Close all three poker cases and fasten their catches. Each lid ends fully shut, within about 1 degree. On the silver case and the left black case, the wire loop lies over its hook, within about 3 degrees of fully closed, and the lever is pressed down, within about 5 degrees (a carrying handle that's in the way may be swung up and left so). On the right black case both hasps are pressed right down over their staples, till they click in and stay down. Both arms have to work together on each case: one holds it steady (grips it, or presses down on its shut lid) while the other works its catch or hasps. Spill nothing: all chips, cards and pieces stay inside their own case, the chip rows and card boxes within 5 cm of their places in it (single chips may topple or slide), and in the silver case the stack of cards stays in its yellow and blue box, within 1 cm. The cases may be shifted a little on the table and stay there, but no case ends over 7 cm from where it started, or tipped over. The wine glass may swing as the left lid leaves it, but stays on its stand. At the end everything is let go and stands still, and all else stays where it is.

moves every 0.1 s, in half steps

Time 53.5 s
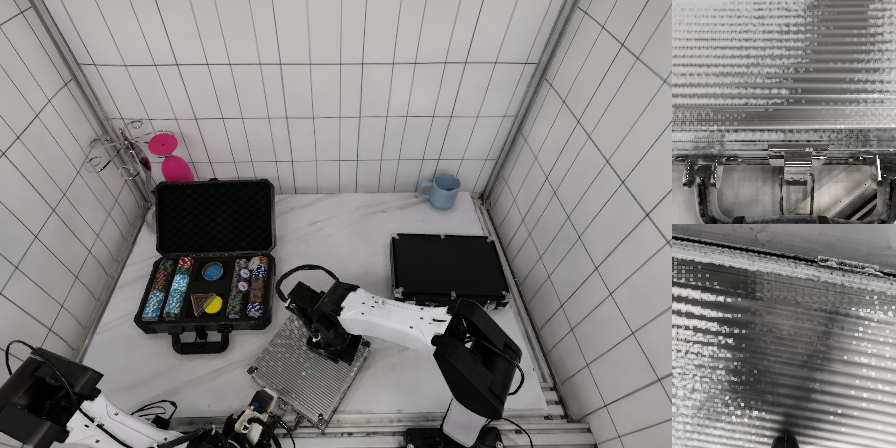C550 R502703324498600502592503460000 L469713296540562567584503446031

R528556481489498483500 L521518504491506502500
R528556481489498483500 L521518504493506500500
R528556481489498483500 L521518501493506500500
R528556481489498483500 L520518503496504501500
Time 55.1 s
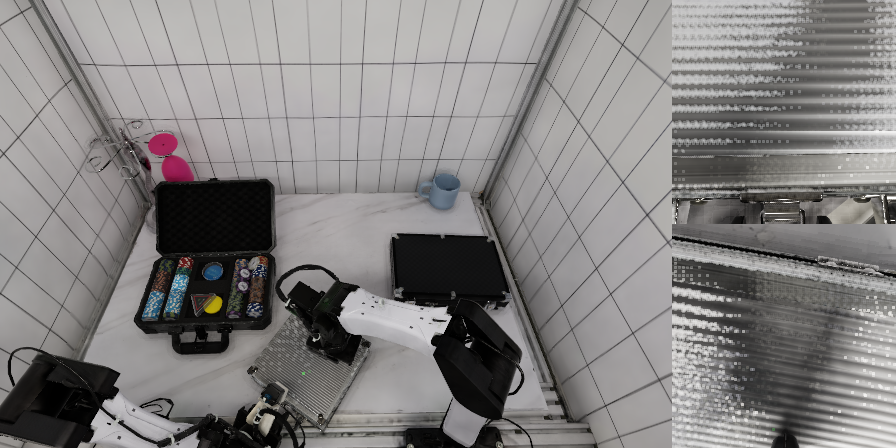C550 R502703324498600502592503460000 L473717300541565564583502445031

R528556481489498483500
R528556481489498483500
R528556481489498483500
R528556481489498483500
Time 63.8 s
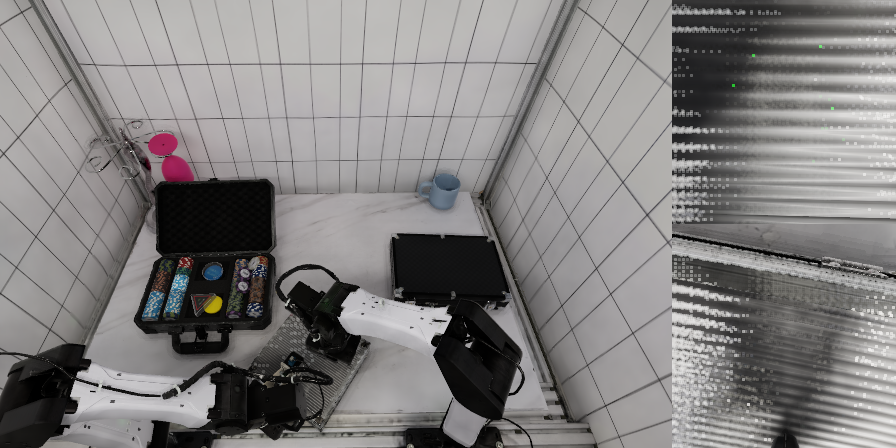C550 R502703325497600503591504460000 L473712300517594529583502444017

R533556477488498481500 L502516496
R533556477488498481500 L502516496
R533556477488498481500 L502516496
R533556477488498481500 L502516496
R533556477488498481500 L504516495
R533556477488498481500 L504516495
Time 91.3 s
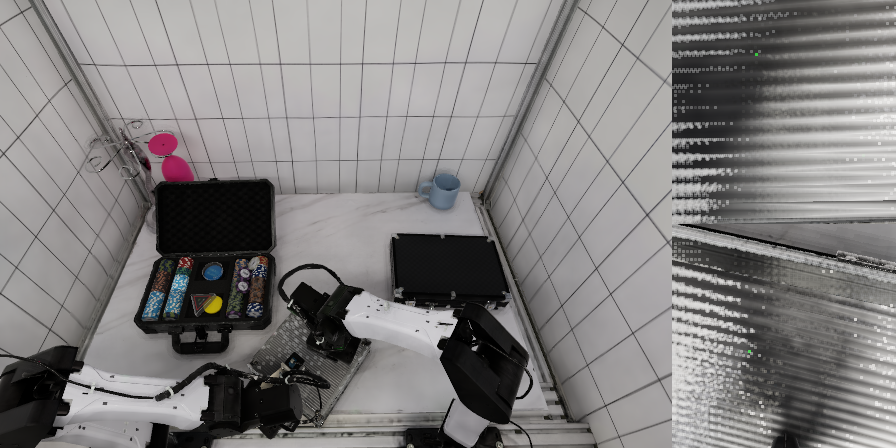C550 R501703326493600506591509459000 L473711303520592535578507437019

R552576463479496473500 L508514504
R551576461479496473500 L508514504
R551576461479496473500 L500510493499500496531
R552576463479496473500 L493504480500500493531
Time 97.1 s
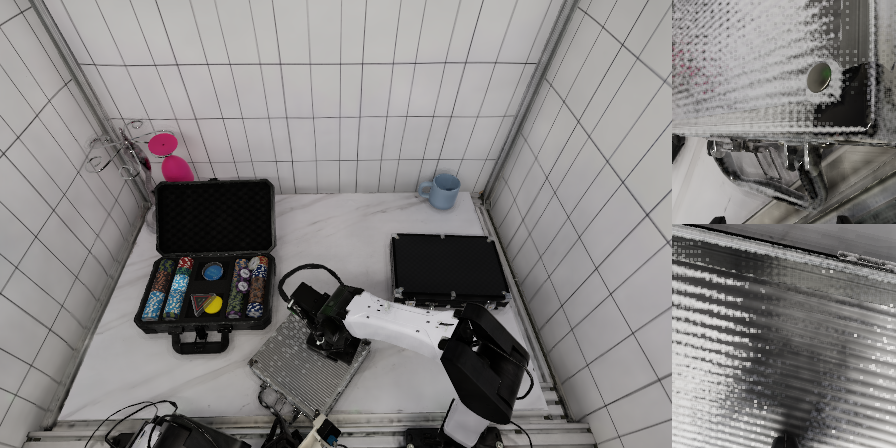C550 R501703326493600507591509459000 L477711291482552583559573467049

R549576462479496473500 L515514519
R551576461478496471500 L513512518
R551576461478496471500 L510510513
R551576461478496471500 L507508510
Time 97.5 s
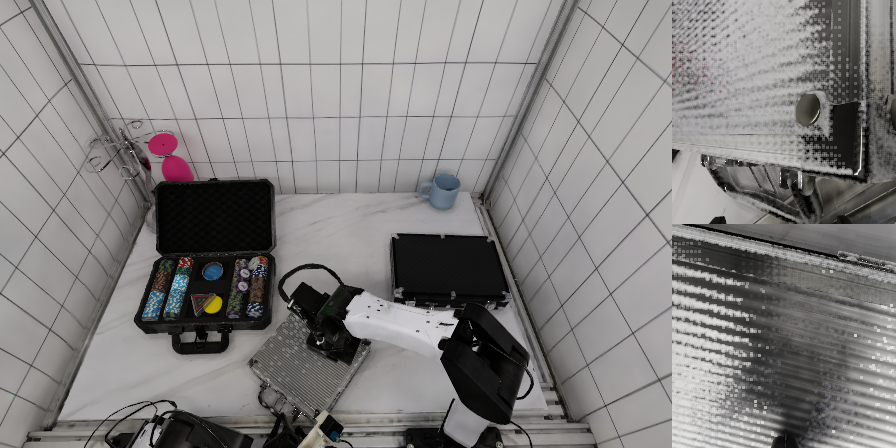C550 R501703326493600507591509459000 L479712293482553583559573466049

R549576462479496473500 L505508506
R549576462479496473500 L503508508
R549576462479496473500 L503506508
R551576461478496471500 L502506506
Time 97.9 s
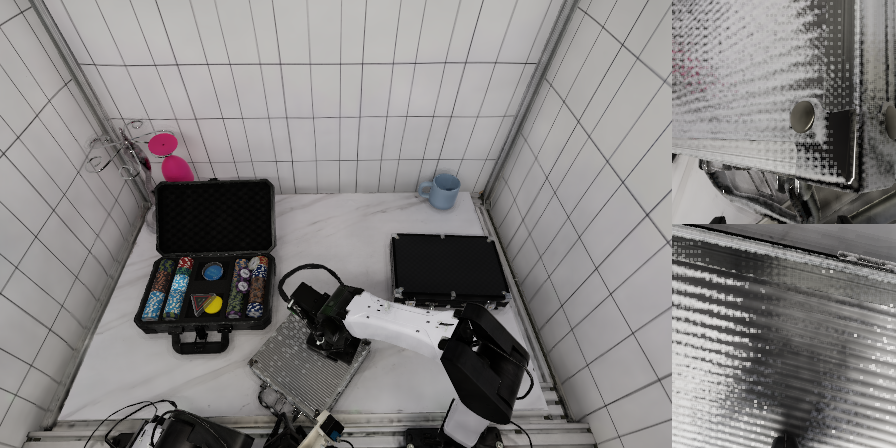C550 R501703326493600507591509459000 L479712293483553583559573466049

R551576461478496471500 L501506504
R551576461478496471500 L501504502
R549576462479496473500
R549576462479496473500
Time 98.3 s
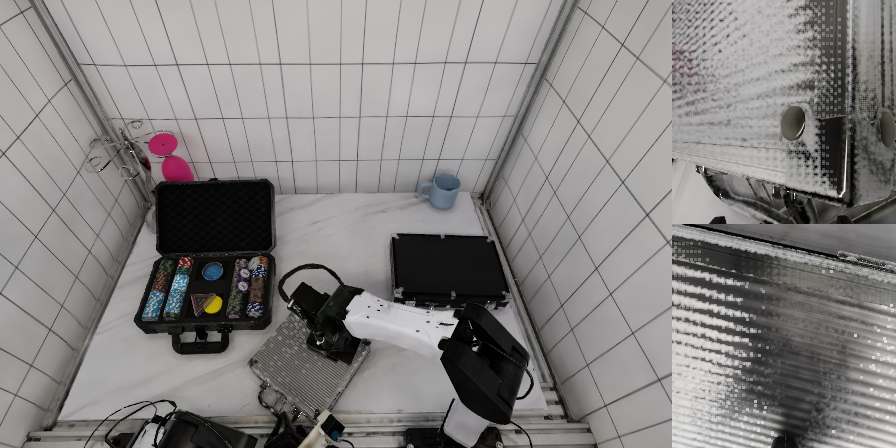C550 R501703326493600507591509459000 L479713293483552584559574467049

R549576462479496473500
R551576461478496471500 L496500505
R551576461478496471500 L492502509
R551576461478496471500 L492500509
R549576462479496473500 L492498509
R549576462479496473500 L493496508
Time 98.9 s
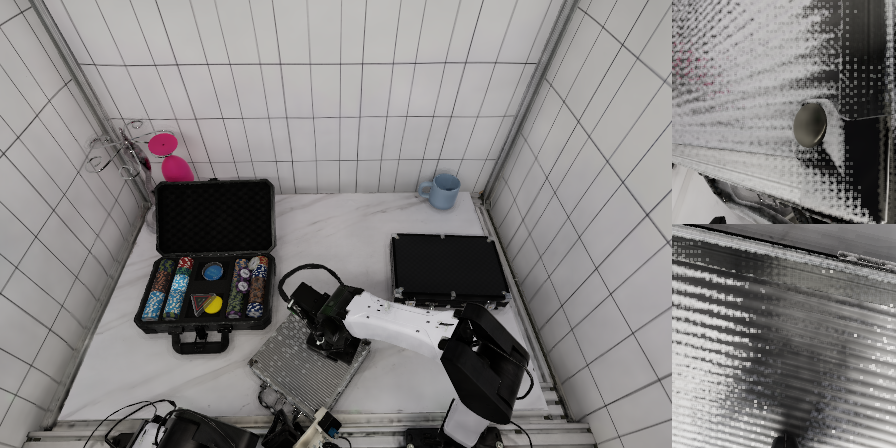C550 R501703326493600507591509459000 L477714295482551584558575467049

R549576462479496473500 L496494505
R551576461478496471500 L498492501497500492500
R551576461478496471500 L497490500495498494500
R551576461478496471500 L497490500495498494500
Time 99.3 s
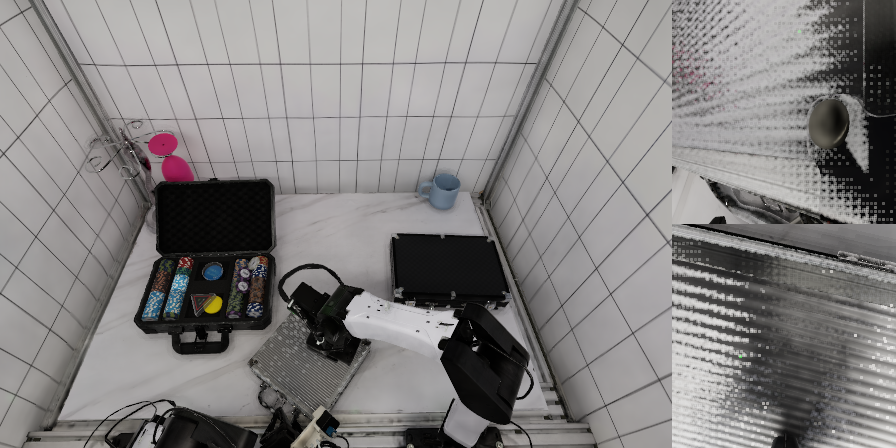C550 R501703326493600507591509459000 L476714296483550585557575467049

R549576462479496473500 L497490500496498495500
R549576462479496473500 L497490500
R549576462479496473500 L497490500
R551576461478496471500 L497488500
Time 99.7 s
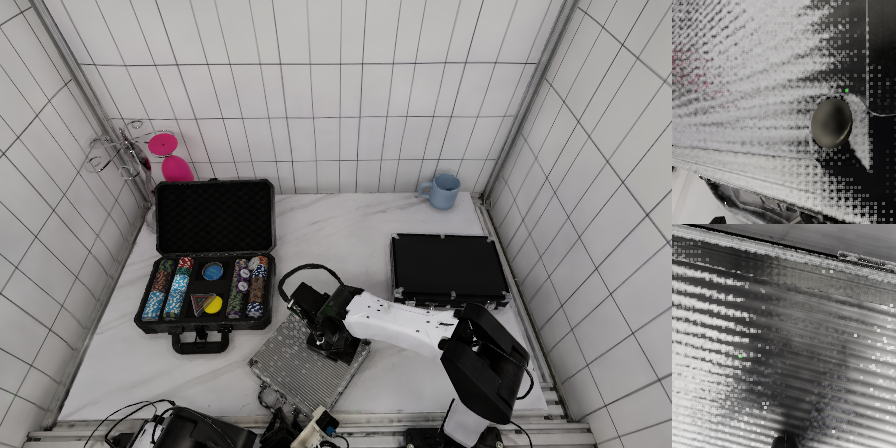C550 R501703326493600507591509459000 L476714296483551585558575467049

R551576461478496471500 L497488500
R551576461478496471500 L497490500
R549576462479496473500 L497490500
R549576462479496473500 L497492500
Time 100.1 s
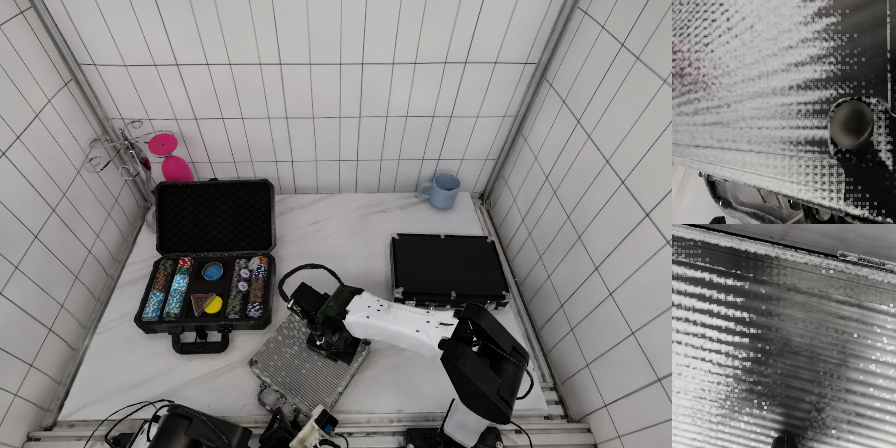C550 R501703326493600507591509459000 L476714296483552584560573466050

R549576462479496473500 L497494500
R551576461478496471500 L497496500
R551576461478496471500 L498496501
R551576461478496471500 L498496501
R549576462479496473500 L498496501
R549576462479496473500 L498496501
R549576462479496473500 L498496501
R551576461478496471500 L498496501
R551576461478496471500 L498496501
R551576461478496471500 L498496501
R549576462479496473500 L498496501
R549576462479496473500
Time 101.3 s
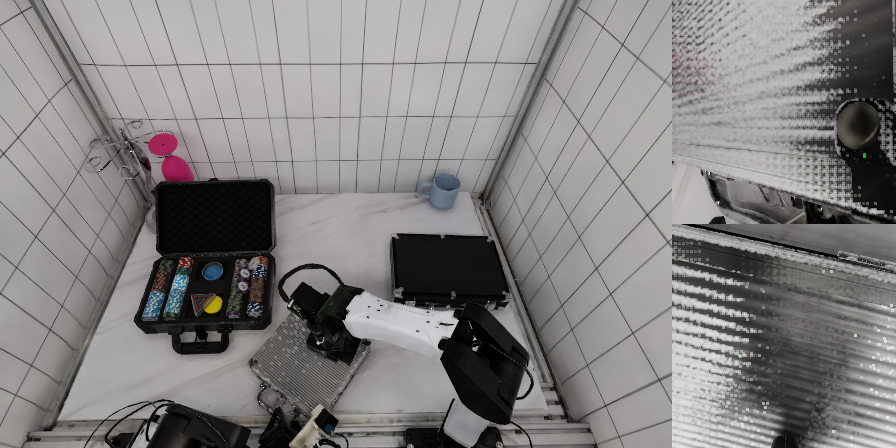C550 R501703326493600507591509459000 L476713296483553583560573466050

R549576462479496473500
R551576461478496471500
R551576461478496471500
R551576461478496471500 L494494499
R549576462479496473500 L490492497
R549576462479496473500 L488486497
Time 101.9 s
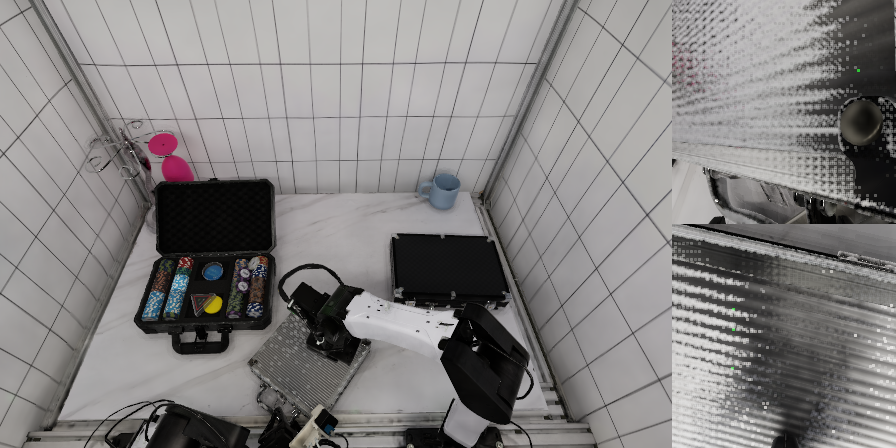C550 R501703326493600507591509459000 L476712295483552583559573466050

R549576462479496473500 L485484496
R551576461478496471500 L484484495
R551576461478496471500 L484486495
R551576461478496471500 L486488498
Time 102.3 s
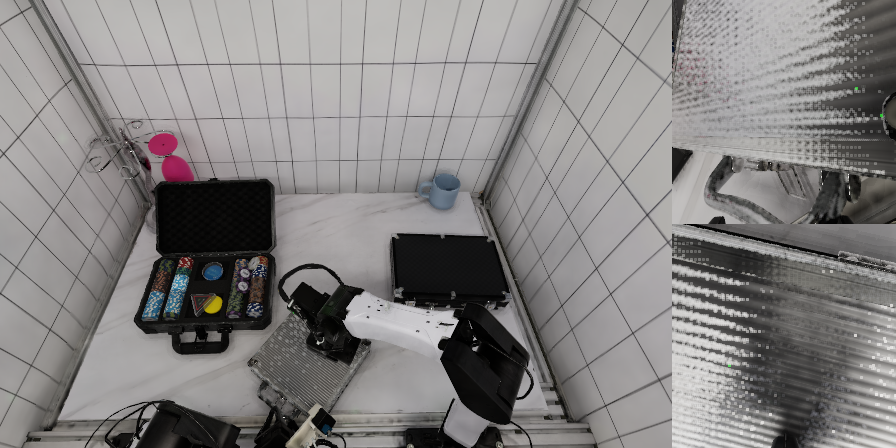C550 R501703326493599507591510459000 L475709295483552584559573467050

R549576462479496473500 L489490498
R549576462479496473500 L499502496498500494500
R549576462479496473500 L507512492496500488500
R551576461478496471500 L511518492496500488500
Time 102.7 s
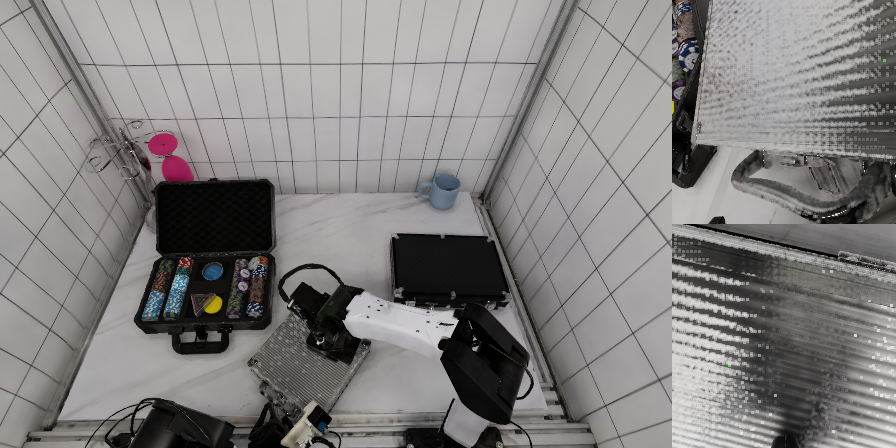C550 R501703326493599507591510459000 L472706296480549585555577468050

R551576461478496471500 L513520490495500486500
R551576461478496471500 L514520489495500486500
R551576461479496473500 L514520489495500486500
R549576462479496473500 L514520492495500486500
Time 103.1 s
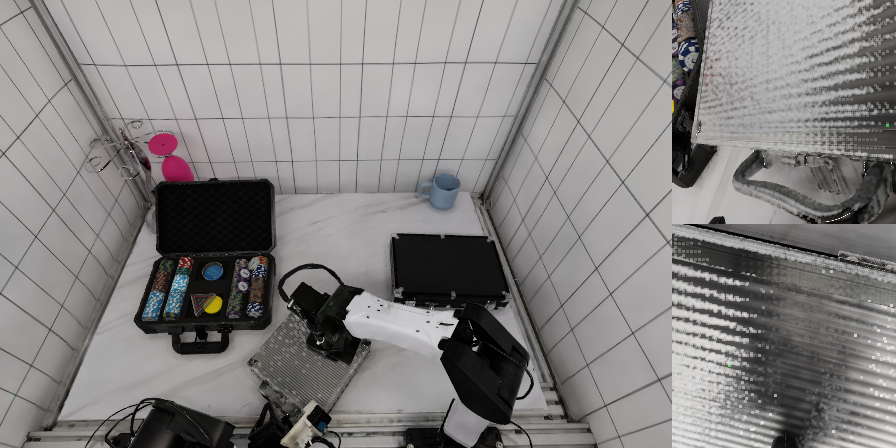C550 R501703326493599507591510459000 L472706296480549585556577468050

R549576462479496473500 L512520493495500486500
R551576461478496471500 L511516494496500491500
R551576461478496471500 L509510496497500492500
R551576461478496471500 L506506495
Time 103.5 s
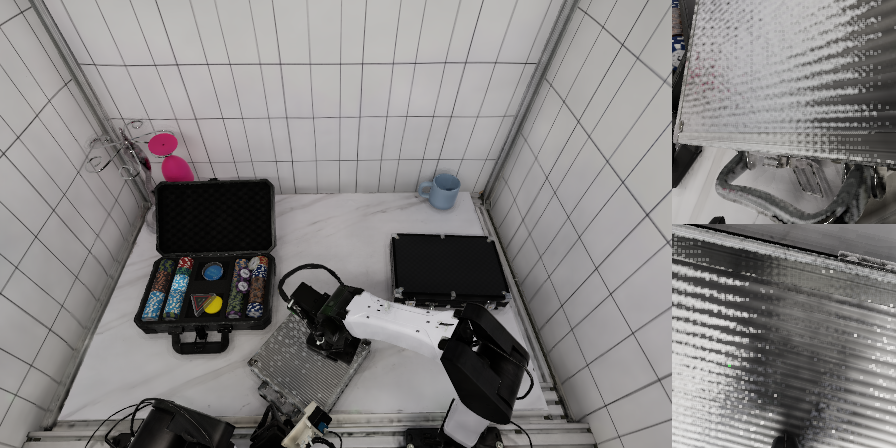C550 R501703326493599507591510459000 L473708296482551584559574467050

R551576461479496473500 L503502498
R549576462479496473500
R549576462479496473500
R551576461478496471500
R551576461478496471500 L500496500501496492500
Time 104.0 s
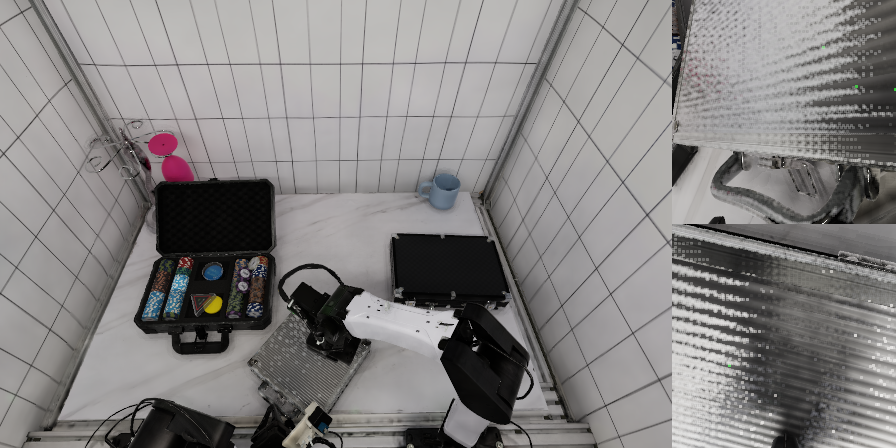C550 R501703326493599507591510459000 L473708296483552584560573467050

R551576461478496471500 L498492501503492480500
R551576461479496473500 L500490503507488472500
R549576462479496473500 L501490504510486467500
R551576461479496473500 L503494508510488467500
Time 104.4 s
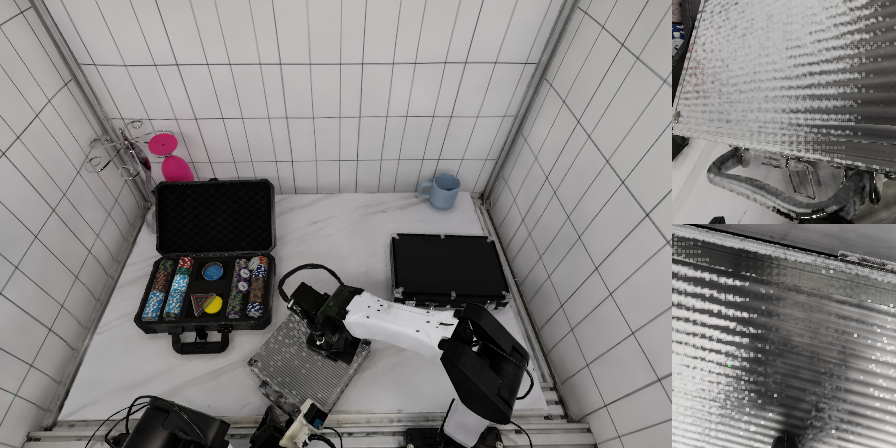C550 R501703326493599507591510459000 L474707296484552584571565472050

R551576461478496471500 L504494512512490466500
R551576461478496471500 L505494514509494476500
R551576461478496471500 L511494514507498482500
R551576461479496473500 L510494513506500491500
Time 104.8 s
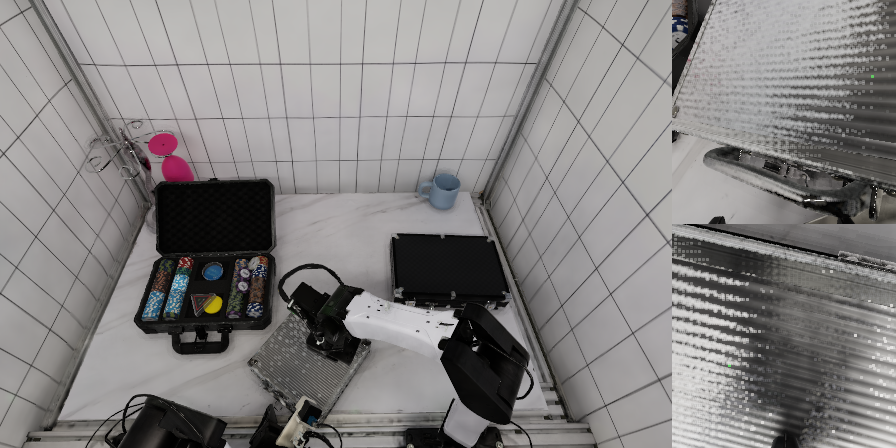C550 R501703326493599507591510459000 L474707296487552585578558476050

R549576462479496473500 L506496508504502495500
R551576461479496473500 L503496508
R551576461478496471500 L500496507
R551576461478496471500 L500496507
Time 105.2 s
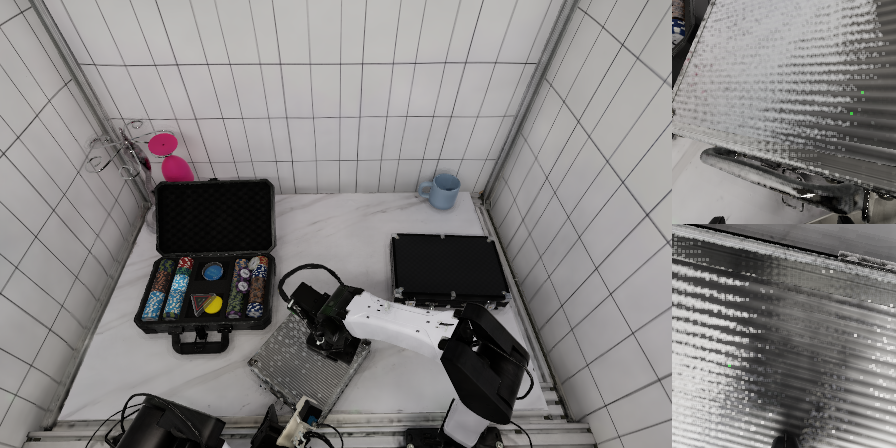C550 R501703326493599507591510459000 L475707296489552585579556476050

R551576461478496471500 L499496508
R551576461479496473500 L499498508
R549576462479496473500 L499498506
R551576461479496473500 L499498506
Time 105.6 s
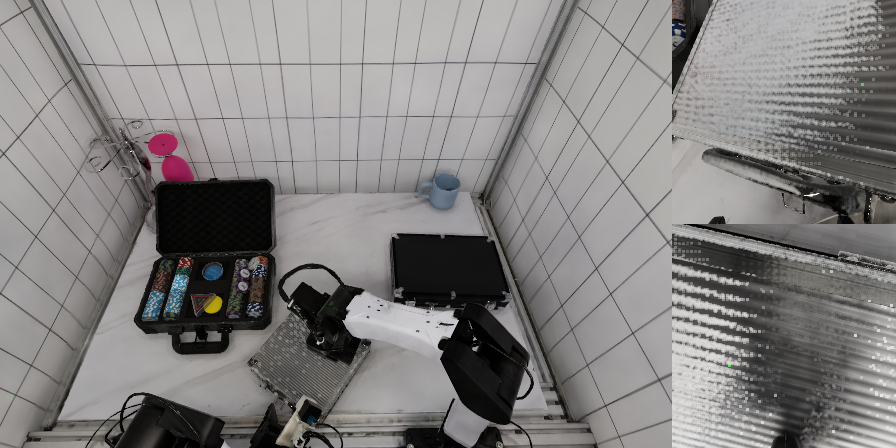C550 R501703326493599507591510459000 L475707297489552585579556476050

R551576461478496471500 L499498506
R551576461478496471500 L501498504
R551576461478496471500 L501498504
R551576461479496473500 L501498504
R549576462479496473500 L501498504
R551576461479496473500 L494498495503500500484
R551576461478496471500 L486498485503500500484
R551576461478496471500 L480500477494504492490
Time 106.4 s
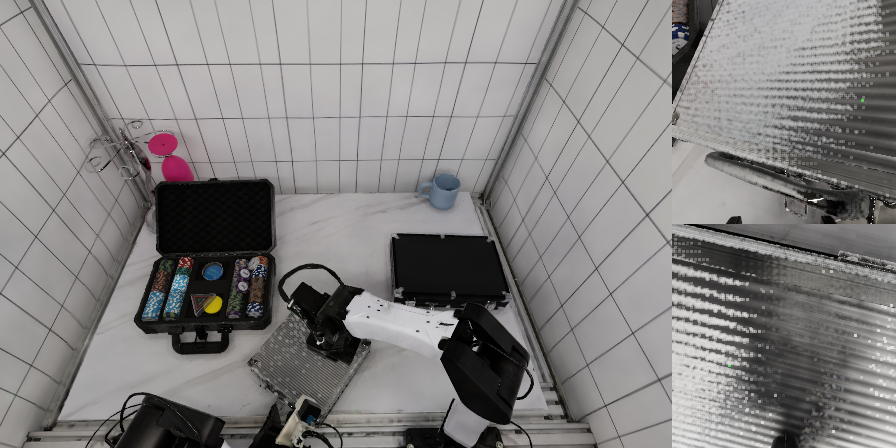C550 R501703326493599507591510459000 L475707297490550586580556477035

R551576461478496471500 L475502471485508486500
R551576461479496473500 L476502468473512475500
R549576462479496473500 L485508466463516468500
R551576461479496473500 L487518467457518470500
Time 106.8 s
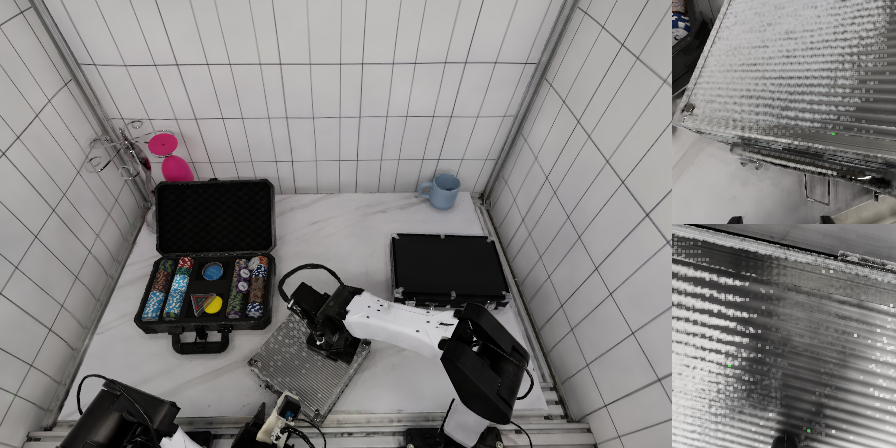C550 R501703326493599507591510459000 L470704297499555583584546471034

R551576461478496471500 L492526466454520472500
R551576461478496471500 L498532464450522478500
R551576461478496471500 L500536467445522481500
R551576461479496473500 L506536468445524484500
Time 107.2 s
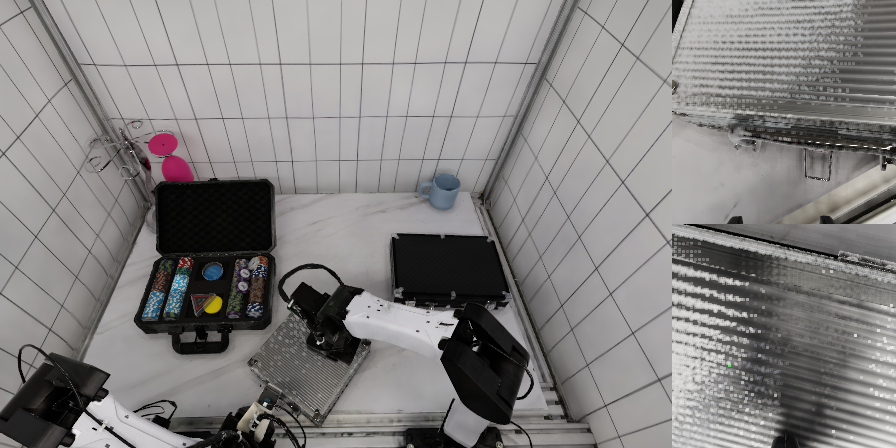C550 R501703326493599507591510459000 L465705296515569571587526457034

R549576462479496473500 L510536470448526487500
R551576461479496473500 L516532465456526491500
R551576461478496471500 L520532467458526494500
R551576461478496471500 L523530467460524497500
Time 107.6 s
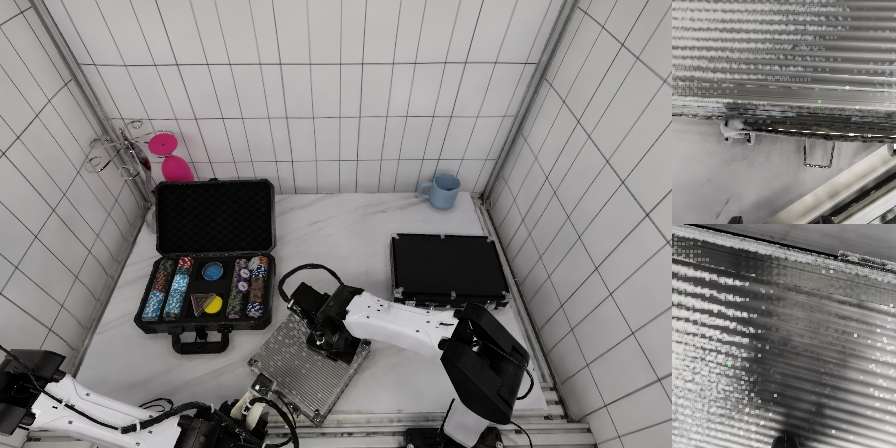C550 R501703326493599507591510459000 L463709297523580556585512449034

R551576461478496471500 L521530471460524497500
R551576461479496473500 L525524466464524495500
R549576462479496473500 L526518465471522495500
R551576461479496473500 L529512463478520494500
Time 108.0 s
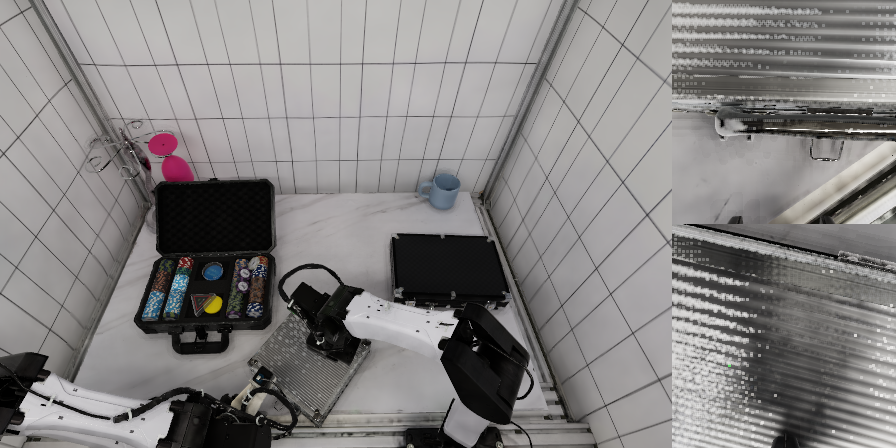C550 R501703326493599507591510459000 L462711298524586546583507444034

R551576461478496471500 L529508465484516495500
R551576461478496471500 L525506471485512494500
R551576461478496471500 L524506472485510494500
R551576461479496473500 L524506472486510495500
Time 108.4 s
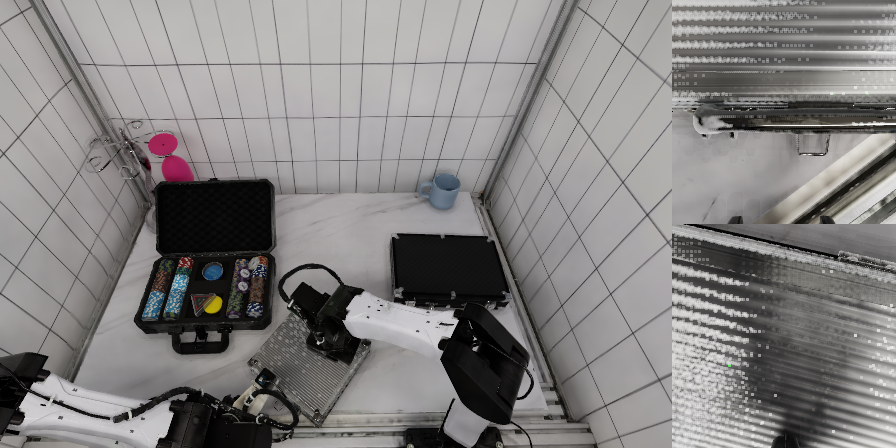C550 R501703326493599507591510459000 L463712296525587543581505442034

R549576462479496473500 L520504477489508496500
R551576461479496473500 L514504482492506496500
R551576461478496471500 L510500490495504496500
R551576461478496471500 L508498494
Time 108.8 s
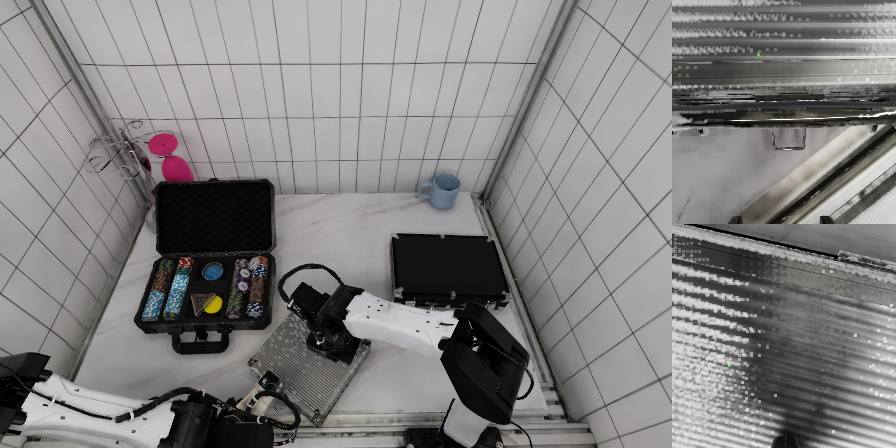C550 R501703326493599507591510459000 L465713294528588539580501440034

R551576461478496471500 L503498498
R551576461479496473500
R549576462479496473500
R551576461478496471500
R551576461478496471500 L506502508
R551576461478496471500 L512506513500496500500
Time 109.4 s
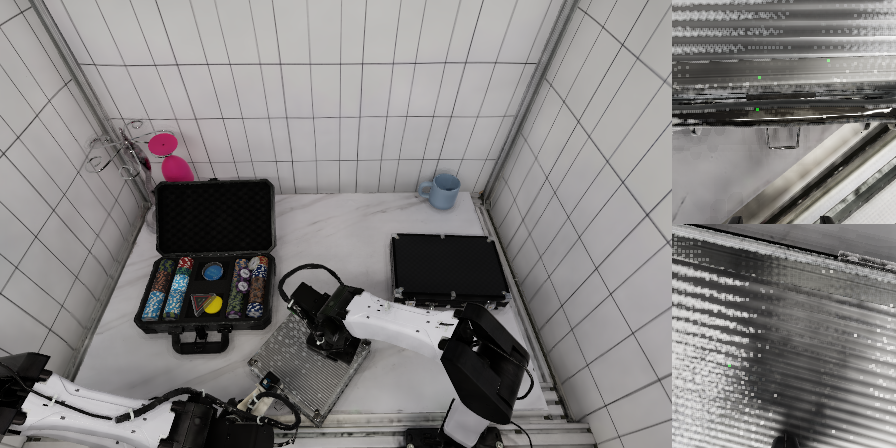C550 R501703326493599507591510459000 L465713294528588538579501439034

R549576462479496473500 L519510518
R549576462479496473500 L521512521
R549576462479496473500 L524508522
R551576461478496471500 L526504521
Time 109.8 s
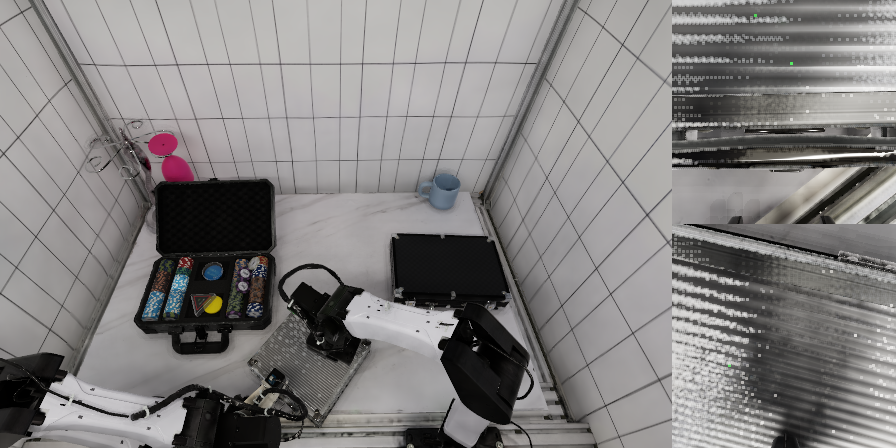C550 R501703326493599507591510459000 L467715297526589538580502440034

R551576461478496471500 L526504521
R551576461478496471500 L525506519
R551576461479496473500 L521502514
R549576462479496473500 L520502513
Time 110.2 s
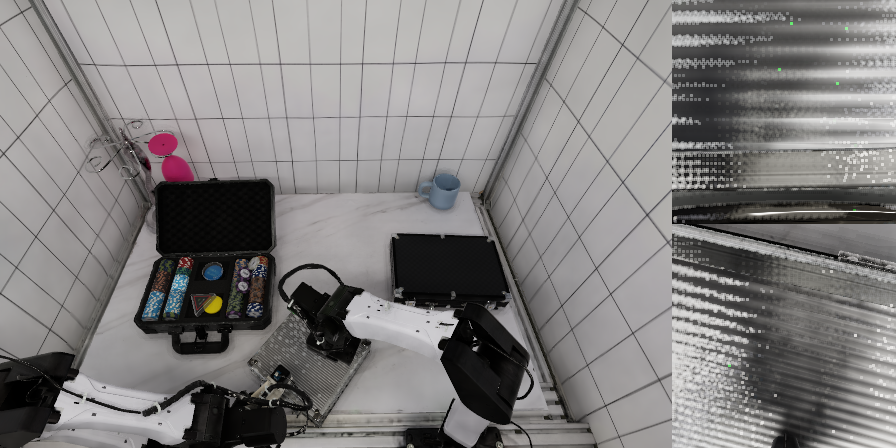C550 R501703326493599507591510459000 L469717299526589538580502440034

R551576461479496473500 L518502514
R551576461478496471500 L518506517
R551576461478496471500 L515504514
R551576461478496471500 L514504512
